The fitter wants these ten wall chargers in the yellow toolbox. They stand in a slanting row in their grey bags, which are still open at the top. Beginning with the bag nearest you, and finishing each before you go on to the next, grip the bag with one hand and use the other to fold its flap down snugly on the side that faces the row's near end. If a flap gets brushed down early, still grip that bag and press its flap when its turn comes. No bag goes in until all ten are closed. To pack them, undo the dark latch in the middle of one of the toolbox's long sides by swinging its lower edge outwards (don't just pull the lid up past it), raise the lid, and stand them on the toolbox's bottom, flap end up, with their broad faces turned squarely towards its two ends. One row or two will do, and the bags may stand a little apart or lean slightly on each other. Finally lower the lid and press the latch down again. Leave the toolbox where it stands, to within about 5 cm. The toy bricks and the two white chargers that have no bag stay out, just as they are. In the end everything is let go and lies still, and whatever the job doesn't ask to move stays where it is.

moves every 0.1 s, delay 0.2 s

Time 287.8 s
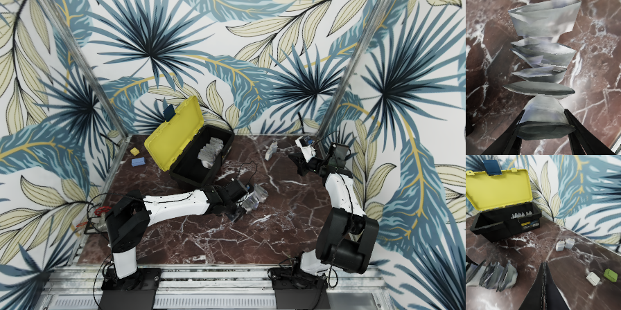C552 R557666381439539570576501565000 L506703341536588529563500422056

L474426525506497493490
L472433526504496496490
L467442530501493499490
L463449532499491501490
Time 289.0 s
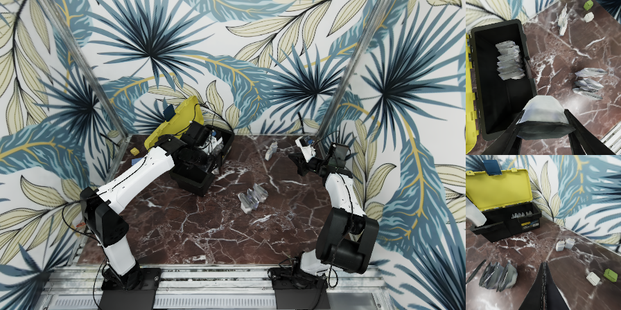C552 R557666381439539570576501565000 L479665373531585542581500441056

L479500524498493501490
L475500530498492501490
L478500523498493501490
L480507521498494501490
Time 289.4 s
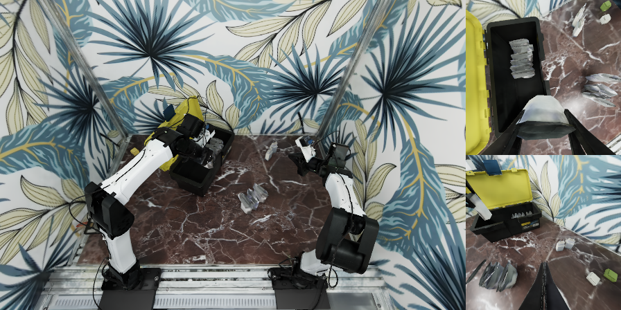C552 R557666381439539570576501565000 L471666383526586543586500449056

L481513521498494501490
L484513521499495501490
L489523519500496501490
L494529516
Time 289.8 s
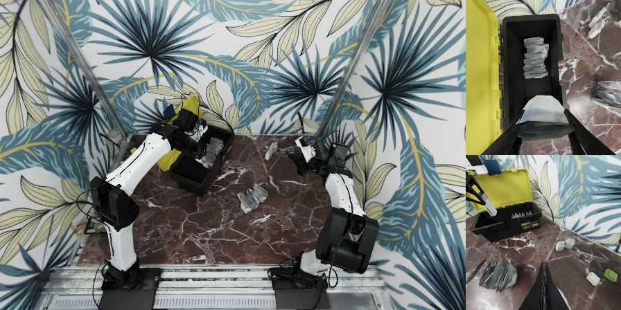C552 R557666381439539570576501565000 L465669389521588542589500455056

L498532514502498500490
L501536513
L502533515504499499490
L502532514504499498490
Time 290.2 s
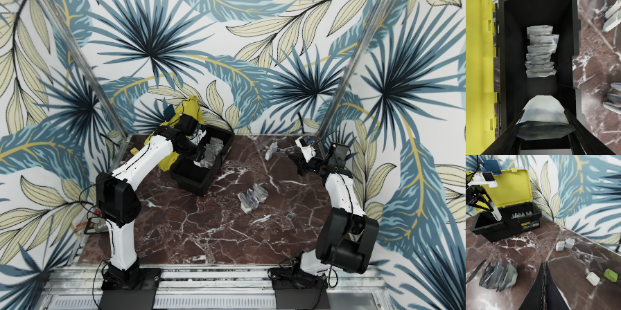C552 R557666381439539570576501565000 L463680392519590540590500457056

L502527514504499498490
L502515513505499498490
L502511513505499499490
L502510511504500499490
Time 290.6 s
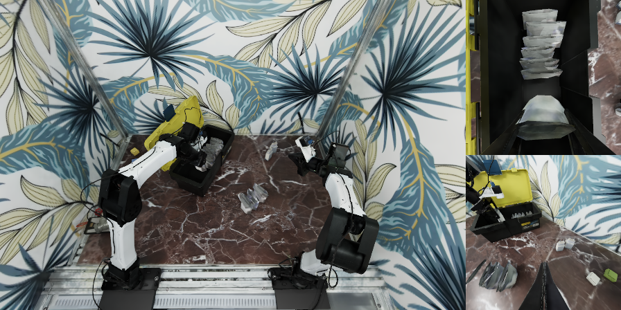C552 R557666381439539570576501565000 L463690394519590539591500458056

L502512510503500499490
L501514507
L501514507
L500512506
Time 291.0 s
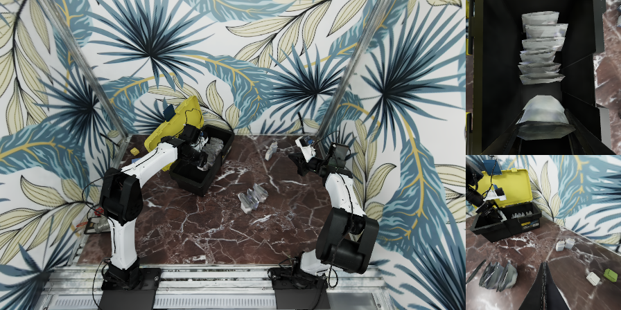C552 R557666381439539570576501565000 L464694396520589542591500457056

L500511507
L500511506
L500509506
L499507504
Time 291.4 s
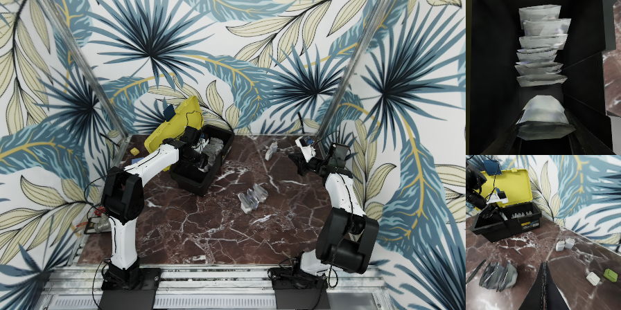C552 R557666381439539570576501565000 L464696397520589542590500457056

L499504504
L499503503
L499503503
L499503503
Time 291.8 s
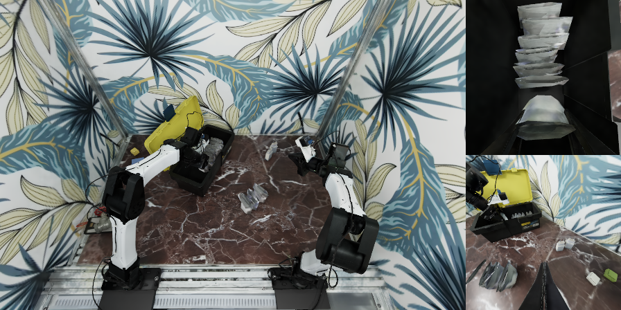C552 R557666381439539570576501565000 L464697397520588542590500457056

L498503503
L499503502
L499502501
hold
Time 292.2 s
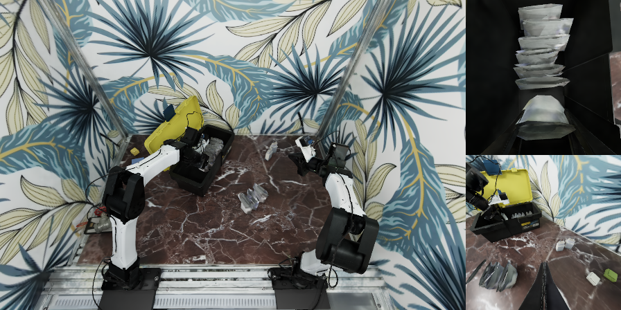C552 R557666381439539570576501565000 L464698398520588543591500458056

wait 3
L502505504
L504509508
L504509508
L504506509
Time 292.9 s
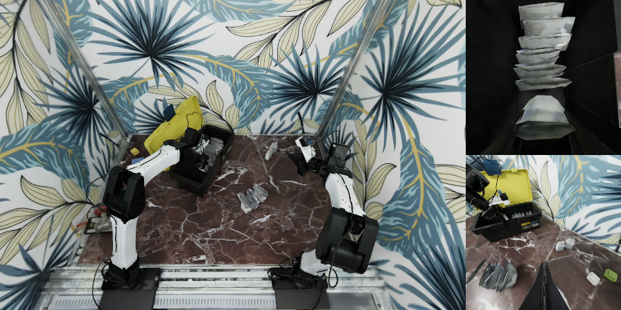C552 R557666381439539570576501565000 L464699398520588543591500458056

L505499511
L506495513504500499490
L505494512503500499490
L505496511503499499490
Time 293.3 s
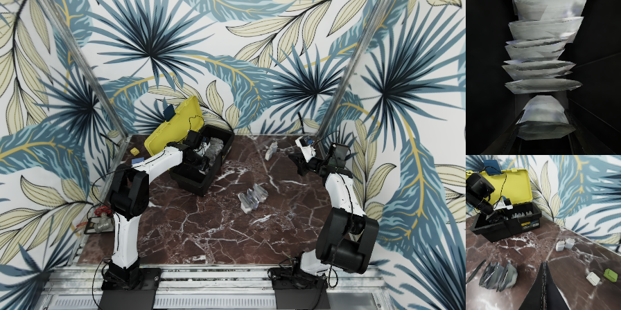C552 R557666381439539570576501565000 L465705399519589540591500458056

L504497510
L504498509
L504497509
L504499509
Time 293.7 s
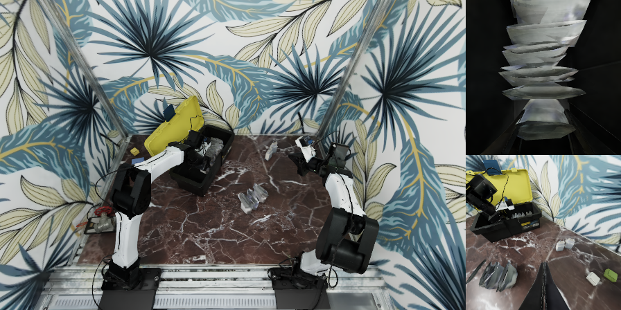C552 R557666381439539570576501565000 L465706400519589541591500458057

L504499509
L503498508
L503498507
L503498507
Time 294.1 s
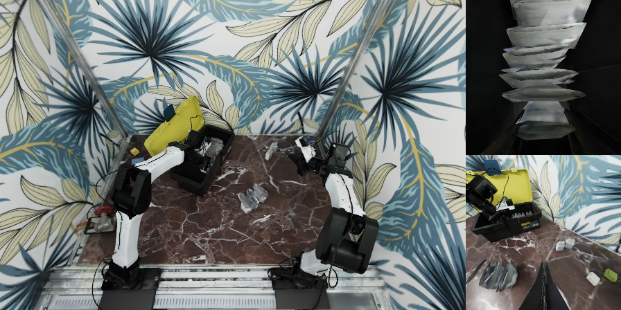C552 R557666381439539570576501565000 L465706401520589541591500458057

L503498507
L503499507
L502498506
L501498503
L501499501
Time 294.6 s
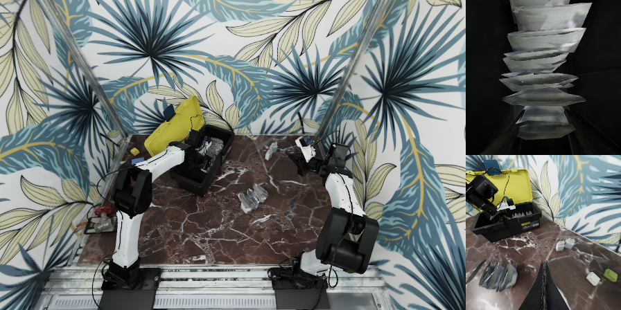C552 R557666381439539570576501565000 L466706402520588542591500458057

hold
hold
L499499501500500500518
L499499500500500500518
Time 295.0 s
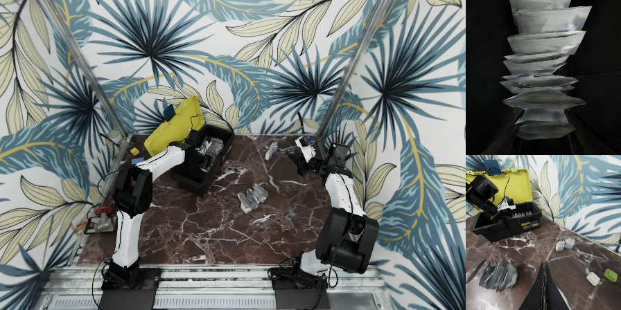C552 R557666381439539570576501565000 L466706403520588543591500458057

L500499500500500500515
L500499498
L500499498
L500499498
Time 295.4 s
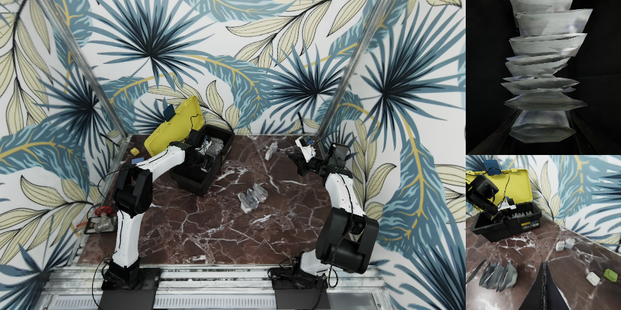C552 R557666381439539570576501565000 L466706403520588543591500458074

L499481496
L498463493
L495443488502500499500
L493428483504500498500
L495423473506501497509
L499423468507503497509
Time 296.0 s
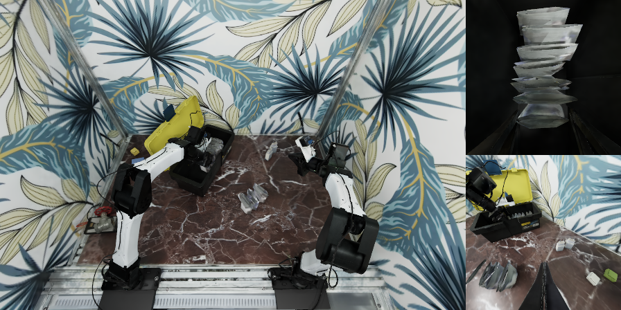C552 R557666381439539570576501565000 L465697402520588543591500458074

L507445461504505498506
L516470454500507500500
L520492452497508502500
L522503452495509502500
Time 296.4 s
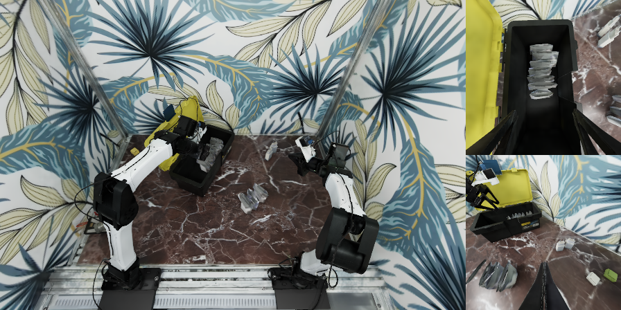C552 R557666381439539570576501565000 L466677396524583551590500457083

L520502454496508502500
L521497455498508501500
L516493464500506500500
L516493464500506500500
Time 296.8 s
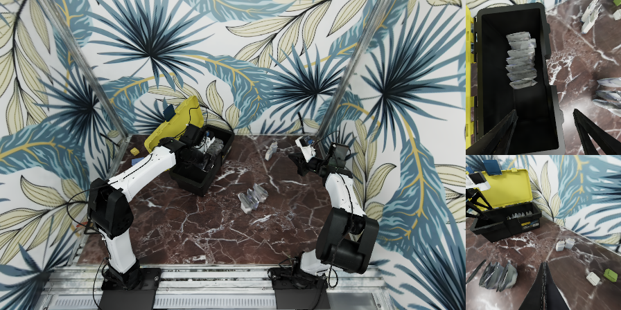C552 R557666381439539570576501565000 L473678382527585545585500448083

L516495464500506501500
L521497459499508501500
L517496465499507500500
L516496465499506500500
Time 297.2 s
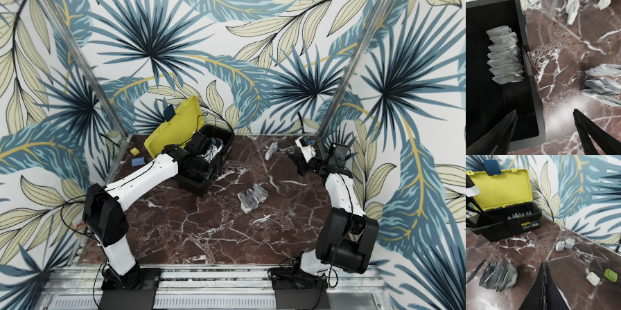C552 R557666381439539570576501565000 L480679372529586542581501441083

L515497463499506500500
L519498458499507501500
L515497464500506500500
L513501467500506500500
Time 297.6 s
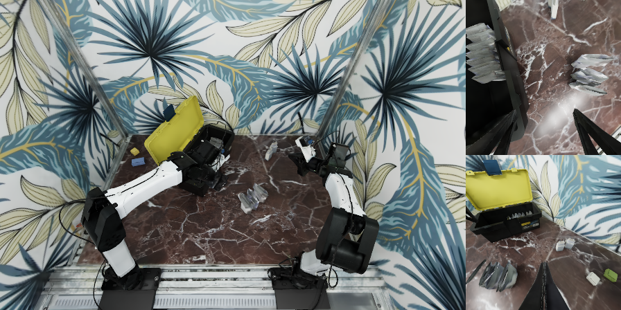C552 R557666381439539570576501565000 L487679361532587538576500435083

L512506467499505501500
L517509464500506500500
L514505471500505499500
L512509475501504499500
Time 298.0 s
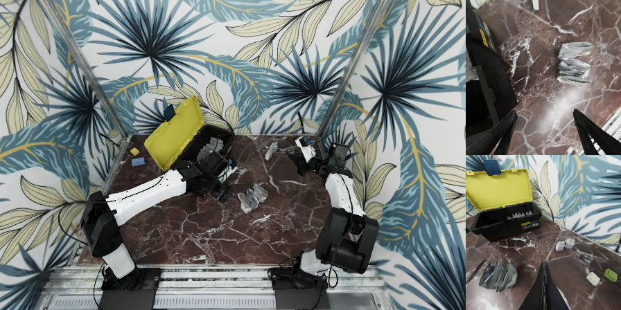C552 R557666381439539570576501565000 L494683349533588533570501428083

L511510481501503498500
L512513480501504498500
L512511481501504498500
L509507486501503498500
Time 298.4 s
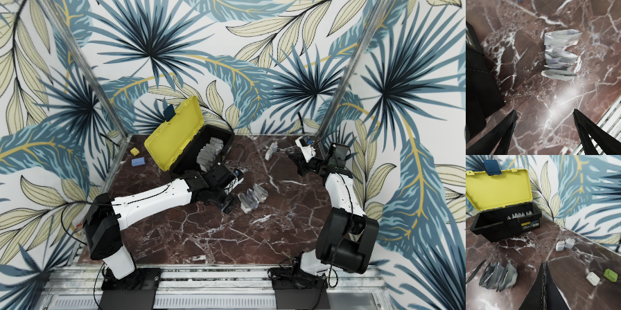C552 R557666381439539570576501565000 L498688342534589530566500425083

L508507493
L507508497
L507511498
L506514497
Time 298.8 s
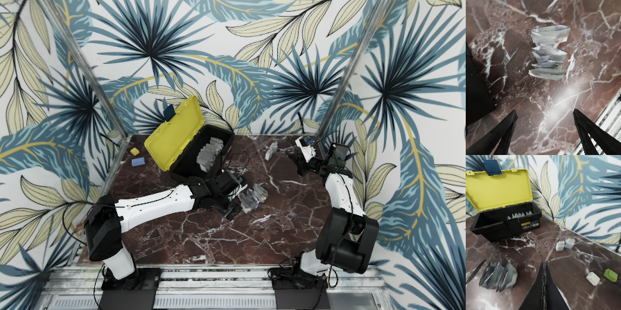C552 R557666381439539570576501565000 L501690339537588530564499423083

L505514497
L505512497500501501500
L505512497
L504511497
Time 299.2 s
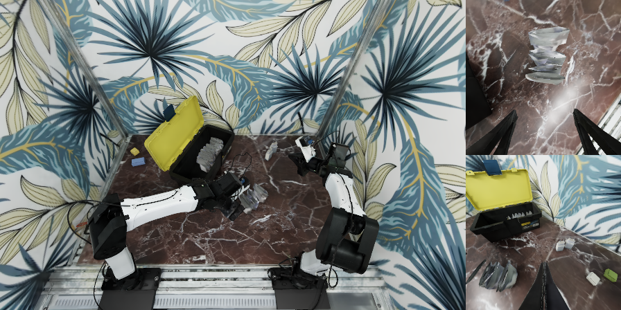C552 R557666381439539570576501565000 L503693340537588530564499423083

L502509496
L500506496
L499505496
L498505496
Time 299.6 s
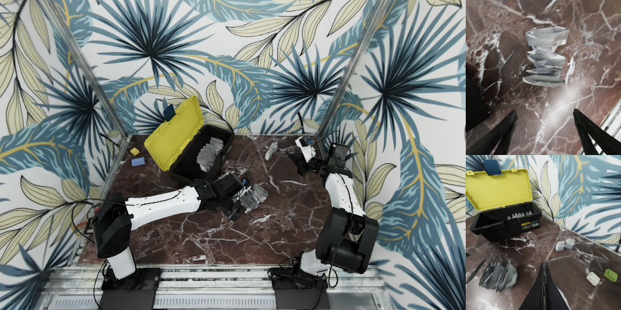C552 R557666381439539570576501565000 L504694340538587531564499423083

L498505495
L498505496
L498504497
hold
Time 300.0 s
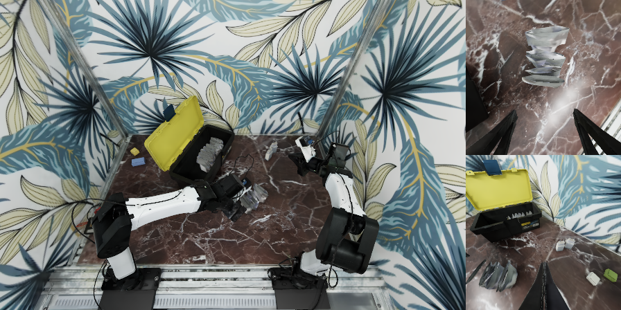C552 R557666381439539570576501565000 L504695339537588530564500423083

hold
hold
hold
hold
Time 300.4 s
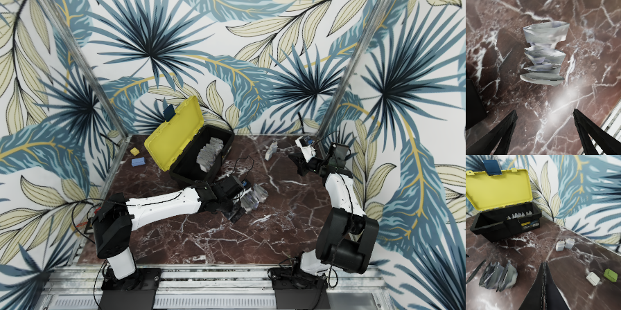C552 R557666381439539570576501565000 L504695339537588530564500423083

L509509507
L516517512500498500500
L519519514
L520514516
L520504516502499497500
L519500517502499496500
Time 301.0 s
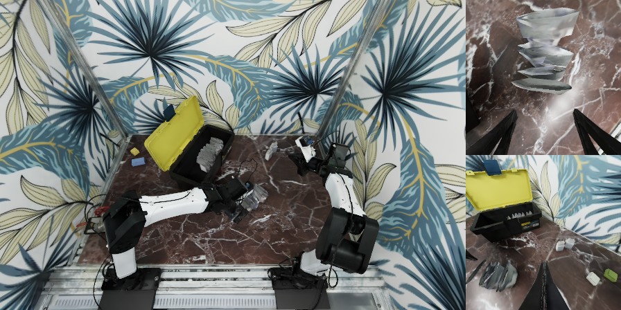C552 R557666381439539570576501565000 L507703341534590529564501423083

L516501515502499497500
L513502513
L511501512
L510500512
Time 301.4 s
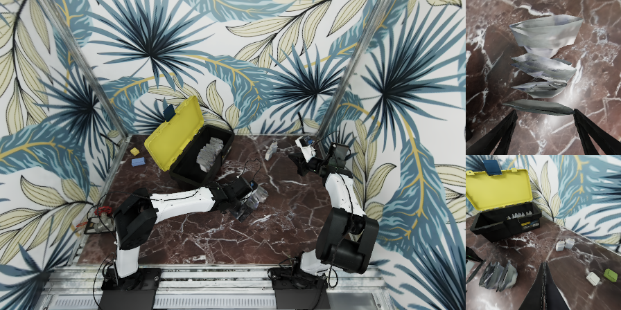C552 R557666381439539570576501565000 L511706343535589530564500423083

L509500512
L509500511
L509500511
L507498509
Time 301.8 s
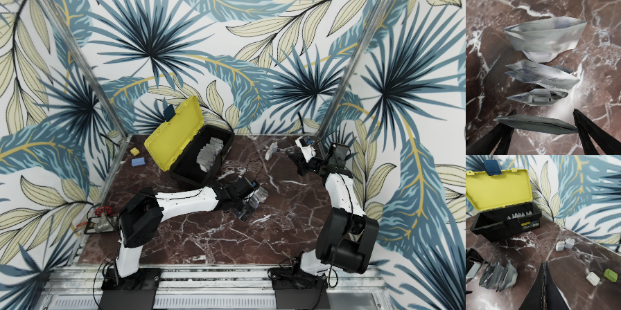C552 R557666381439539570576501565000 L514708345535589530564500423083

L506496508
L504495507
L504495506
L504495506
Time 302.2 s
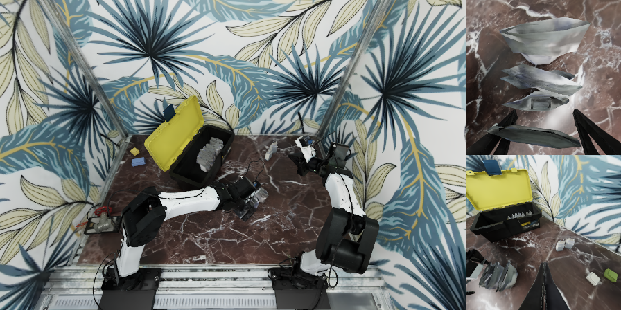C552 R557666381439539570576501565000 L514708345535589530564500423083

L504495506
L504496506
L501498504
L499501502
L499501501
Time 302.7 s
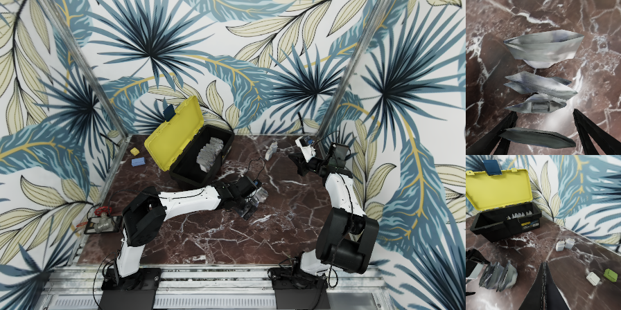C552 R557666381439539570576501565000 L516707346536588531564500424083

hold
L500501500500501500460
L500500500500501500460
L500500500500501500475
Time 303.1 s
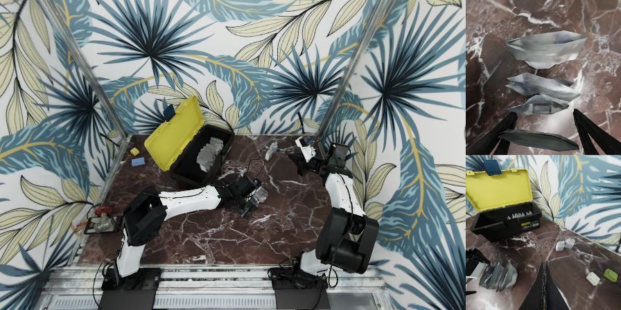C552 R557666381439539570576501565000 L516707347536588531565500424074

L500500499500501500483
L500500499500501500483
L500500499500500500483
L496489495
